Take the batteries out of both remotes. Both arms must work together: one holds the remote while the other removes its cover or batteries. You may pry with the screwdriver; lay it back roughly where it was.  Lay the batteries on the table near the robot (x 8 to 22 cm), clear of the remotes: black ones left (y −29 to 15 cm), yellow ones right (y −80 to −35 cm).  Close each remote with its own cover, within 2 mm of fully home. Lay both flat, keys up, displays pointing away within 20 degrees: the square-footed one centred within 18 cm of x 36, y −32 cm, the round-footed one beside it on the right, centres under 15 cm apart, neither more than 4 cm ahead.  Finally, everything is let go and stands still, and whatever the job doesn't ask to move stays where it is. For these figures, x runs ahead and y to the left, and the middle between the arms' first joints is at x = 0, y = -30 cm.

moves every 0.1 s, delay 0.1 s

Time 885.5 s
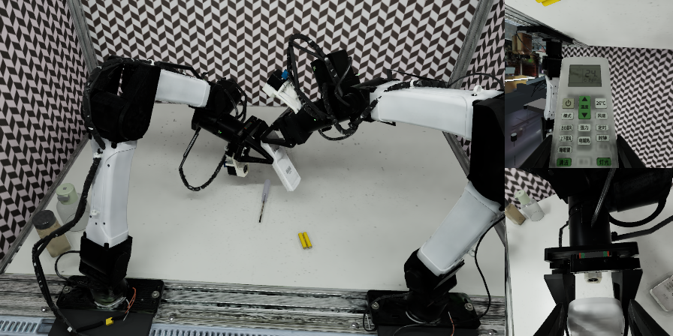C541 R509622420424558531545511589051 L515634416586526457542509590053

R500500499500500500488
R500500500500500500488
R500501500500500500494
R500501500500500500494
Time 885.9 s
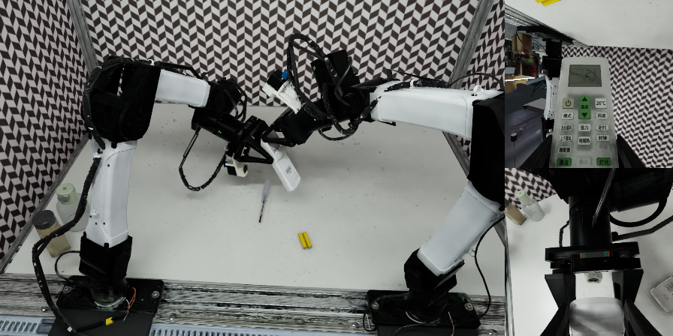C541 R509622420424557531545511589045 L515634416586526457542509590053

R500501500500500500494
R500500500500500500504
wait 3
R500500500
R500498500
R500496500
R504493499
R507489498
R514488496499499498500
R521487494499498496500
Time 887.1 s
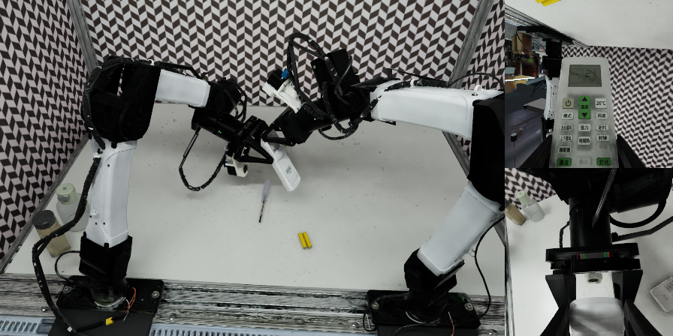C541 R509621420424558531545511589045 L515634416586526457542509590053

R527494497499495491500
R531502499498493487500
R531513501497490482500
R531527503494488478500
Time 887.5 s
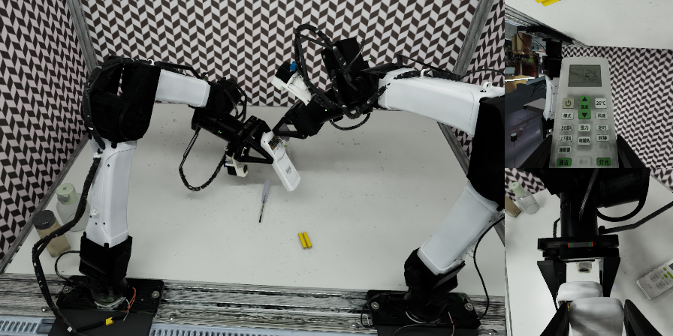C541 R516619423429563531544506589045 L515634416586526457542509590053

R532539502492487476500
R535542501491487475500
R537541500492487474500
R537539501493487474500
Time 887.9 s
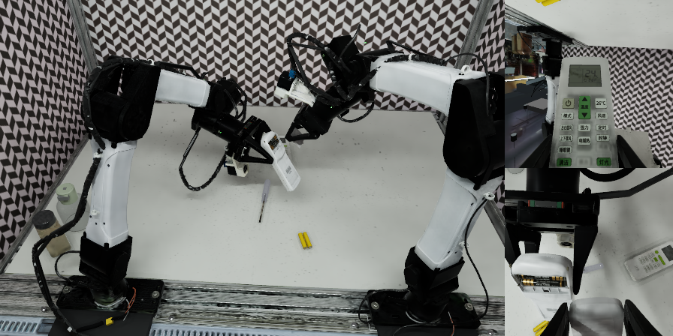C541 R523628428440577521536502593045 L515634416586526457542509590053

R537540500493488474500
R538542500493488474500
R531531496493491480500
R531531497493492480500
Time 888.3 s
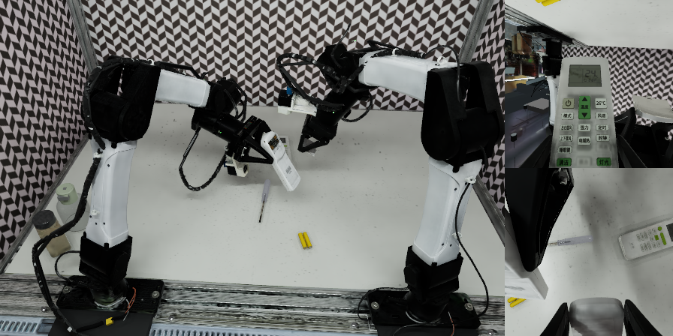C541 R531639432457590513526499597045 L515634416586526457542509590053

R532532498494492480500
R528528498494493482500
R531533498493493481500
R532534500493492480500
